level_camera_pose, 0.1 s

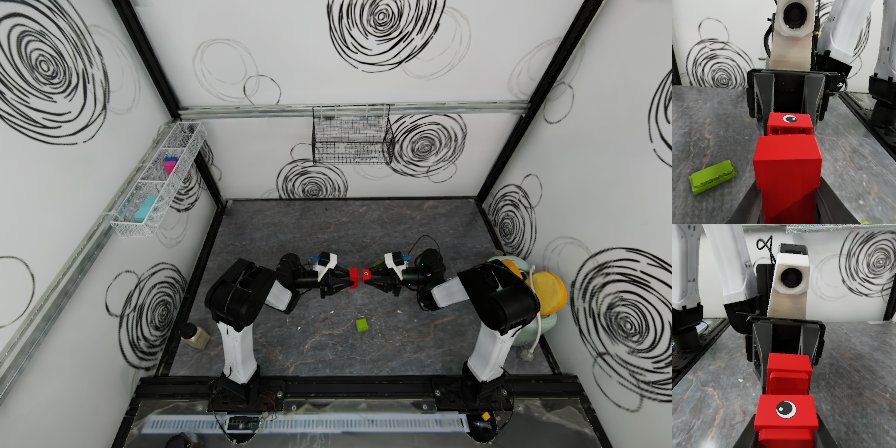R 90 738 408, -100 1 0, 0 2 100, 31. L 35 748 408, 100 1 1, 1 -10 -100, 31. Camera 885, -1 77 64, 100 1 0
R523684352400501500500502600031 L509687352600501501501490400031

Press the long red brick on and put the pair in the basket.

R521684352400501500500501600000 L509684352600498500500499400000
